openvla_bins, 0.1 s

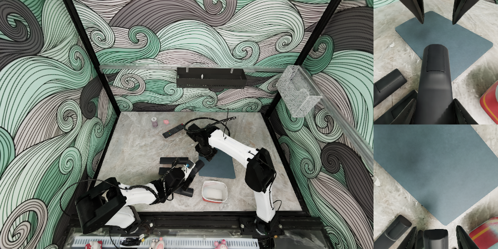R 110 167 880, 16 50 85, 70 55 -45, 50. L 18 262 853, 56 -12 82, 73 54 -43, 44. Camera 901, 2 -64 -77

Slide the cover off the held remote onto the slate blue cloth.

128 128 128 128 128 128 132 128 128 128 128 128 127 0
